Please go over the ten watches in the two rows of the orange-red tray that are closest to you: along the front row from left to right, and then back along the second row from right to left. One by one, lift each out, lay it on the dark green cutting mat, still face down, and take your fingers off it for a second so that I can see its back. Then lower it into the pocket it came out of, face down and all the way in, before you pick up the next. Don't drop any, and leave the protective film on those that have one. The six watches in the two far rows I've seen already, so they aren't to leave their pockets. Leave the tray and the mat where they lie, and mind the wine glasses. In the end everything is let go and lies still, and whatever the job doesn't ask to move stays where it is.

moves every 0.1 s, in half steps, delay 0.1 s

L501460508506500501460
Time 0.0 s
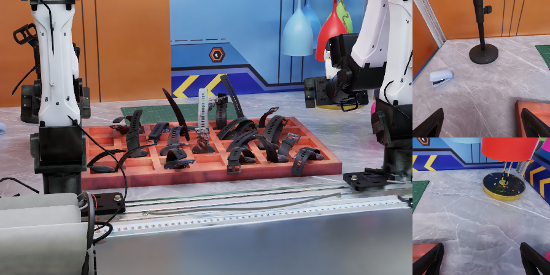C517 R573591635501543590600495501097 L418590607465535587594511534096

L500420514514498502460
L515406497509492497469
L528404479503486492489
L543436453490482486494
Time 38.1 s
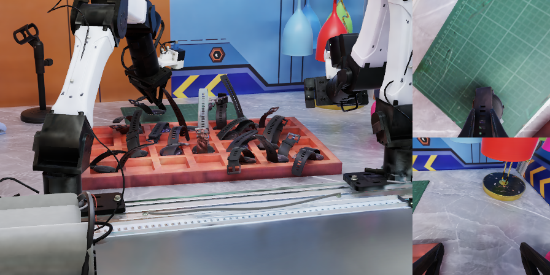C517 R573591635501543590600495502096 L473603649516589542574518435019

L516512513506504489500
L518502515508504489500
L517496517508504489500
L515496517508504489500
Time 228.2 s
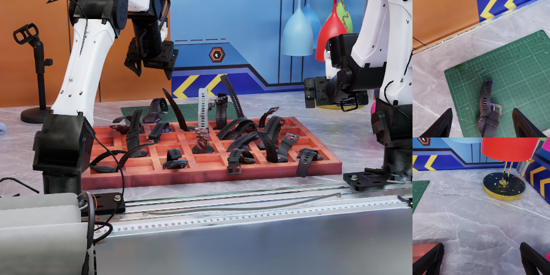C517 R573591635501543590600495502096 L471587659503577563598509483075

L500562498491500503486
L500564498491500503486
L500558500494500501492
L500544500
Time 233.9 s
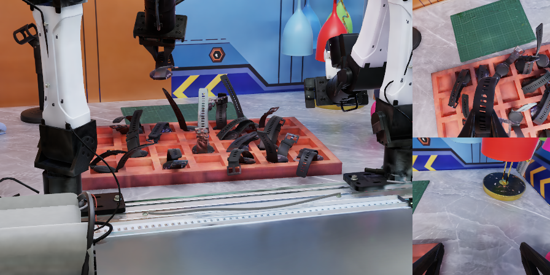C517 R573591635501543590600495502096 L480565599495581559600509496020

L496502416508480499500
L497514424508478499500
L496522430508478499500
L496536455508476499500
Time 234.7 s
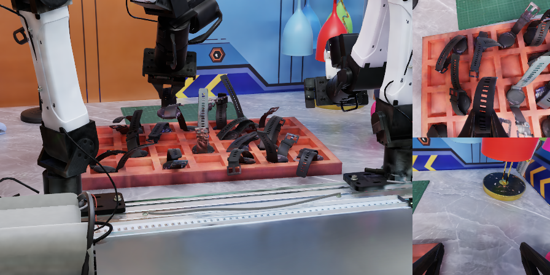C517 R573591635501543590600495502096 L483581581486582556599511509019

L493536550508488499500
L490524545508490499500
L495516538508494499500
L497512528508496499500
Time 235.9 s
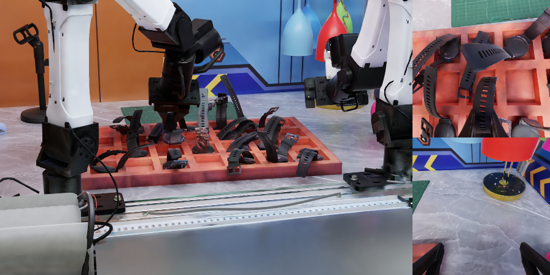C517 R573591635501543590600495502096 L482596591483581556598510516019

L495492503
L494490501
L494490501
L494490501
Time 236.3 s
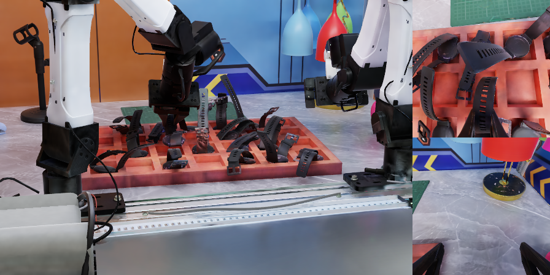C517 R573591635501543590600495502096 L482597592483581556598510516019

L494490501
L494490501
L494492499
L494492499
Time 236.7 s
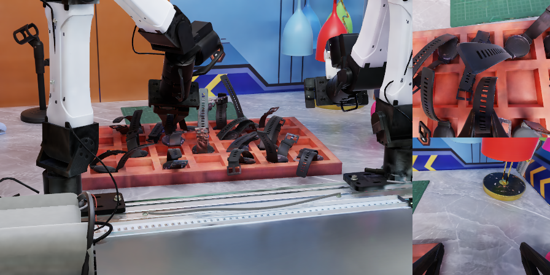C517 R573591635501543590600495502096 L482597592483581556598510515019

L496492499
L496492499
L496494499
L498496500
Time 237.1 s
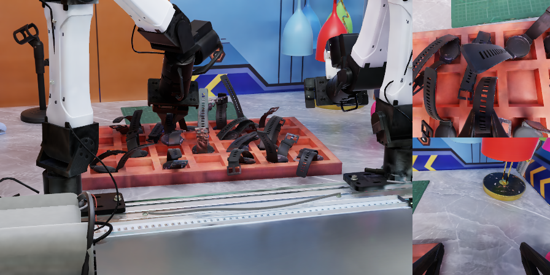C517 R573591635501543590600495502096 L482597592482581557598511515019

hold
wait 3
L498512502500498500500
L496520501
L494526501500496500500
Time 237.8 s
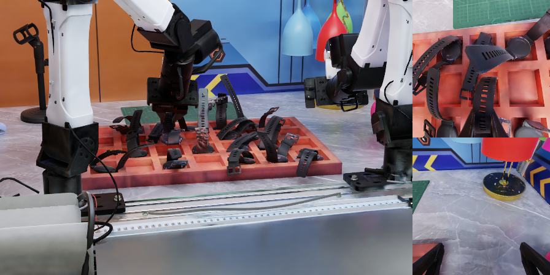C517 R573591635501543590600495502096 L481596592482580557598511516019

L495520503
L501520506
L503522507
L501528506
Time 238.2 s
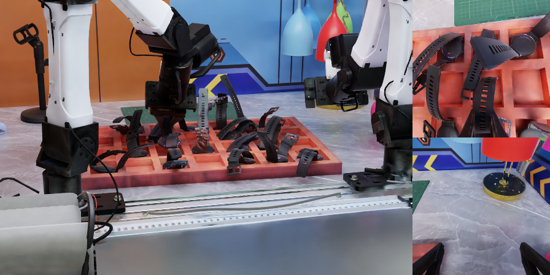C517 R573591635501543590600495502096 L480598591481580557598511516019

L501532504
L501532504
L503526505
L503520505
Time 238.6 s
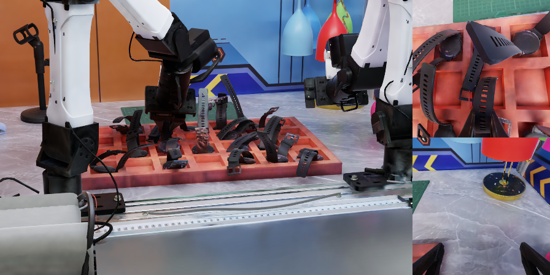C517 R573591635501543590600495502096 L480601591481580557598512516019

L503516507
L503516505
L502516502
L502516502
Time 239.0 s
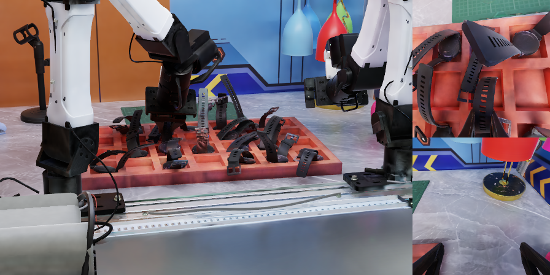C517 R573591635501543590600495502096 L481601592481580557598511516019

L500514502
L500508502
hold
hold
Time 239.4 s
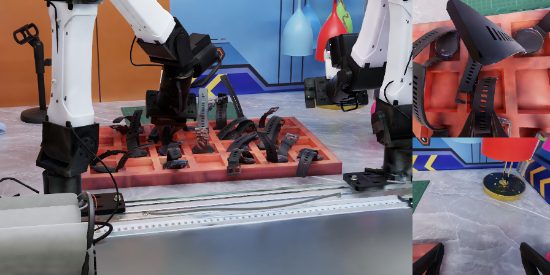C517 R573591635501543590600495502096 L480603592481580557598512517019

hold
hold
hold
L500500498500500500527
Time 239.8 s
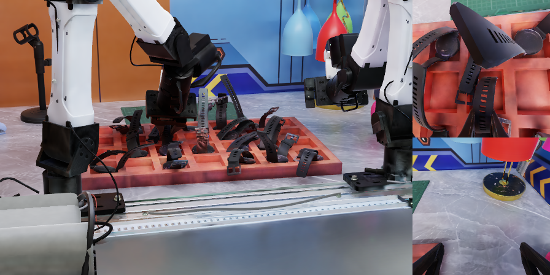C517 R573591635501543590600495502096 L480603592481580557598511517019

L500500498500500500527
L500500498500500500516
hold
hold
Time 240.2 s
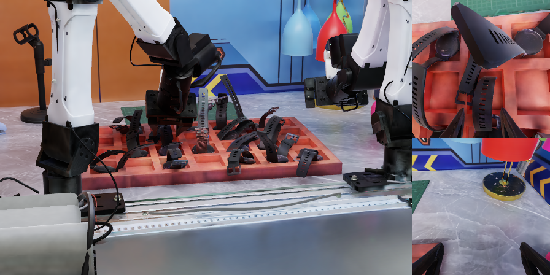C517 R573591635501543590600495502096 L480603592481580557598511518046

hold
L512462500505502495500
L524422500510504492500
L503394482508504491500
L483374469508502489500
L462390451498502486500
L452416441486502485500
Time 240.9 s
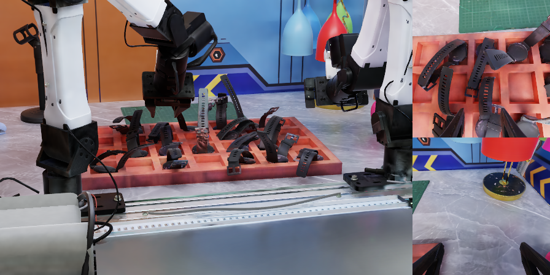C517 R573591635501543590600495502096 L479589590484578561598506518046

L449454434471504479500
L452478429464506475500
L464500427462512473500
L478514431466514476500
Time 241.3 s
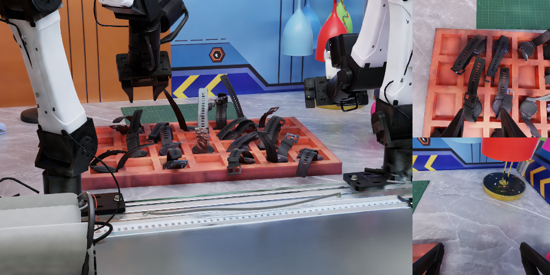C517 R573591635501543590600495502096 L469581582490584553597497523046

L487524437469516478500
L498522451476516486500
L504522464482514487500
L510520477488514488500
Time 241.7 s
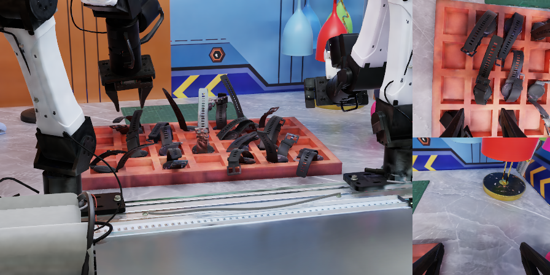C517 R573591635501543590600495502096 L464584575497591542597492523046

L507520481490512488500
L508514487494510489500
L511506494498510489500
L513504498500508490500
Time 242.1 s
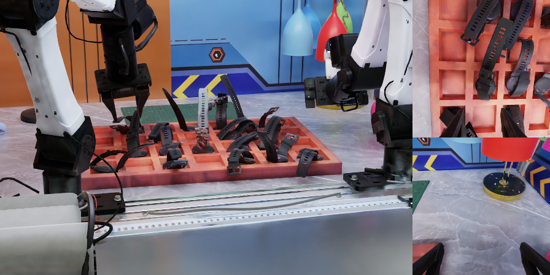C517 R573591635501543590600495502096 L463589572500593536597491522046

L514506502501508492500
L514508502501508492500
L514508502499508494500
L512504502499508494500
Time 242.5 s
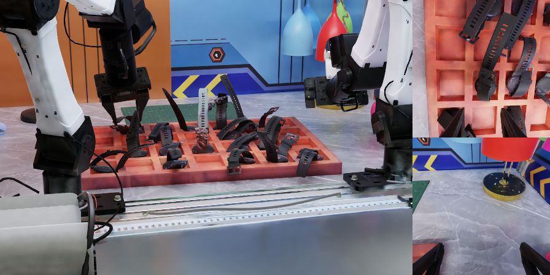C517 R573591635501543590600495502096 L463591572502593536597490522046

L512500502499508494500
L510498502501508494500
L510498500501508494500
L510498500501508494500
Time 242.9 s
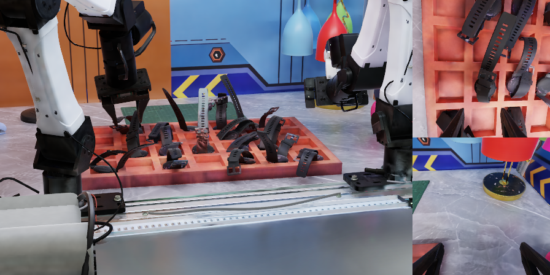C517 R573591635501543590600495502096 L463591573502593536597489521046

L510496500501506496500
L508496499
L504496501
L504496501
